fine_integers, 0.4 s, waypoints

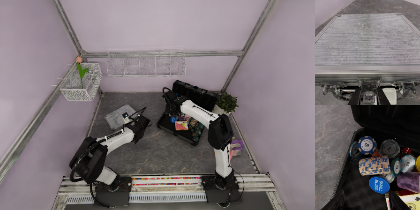R 429 -57 131, 47 -1 -88, -20 -98 -10, 59. L 325 243 112, 63 47 -62, 59 -80 -1, 23. Camera -118 56 879, 63 -1 -78, -2 -100 0
42897,-5656,13145,-29864,3354,-7403,5870,32480,24271,11222,-24678,-8041,-11942,2262

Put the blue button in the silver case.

42600,-5783,12498,-30397,3205,-7432,5962,32802,23541,16417,-25900,-7662,-10914,717
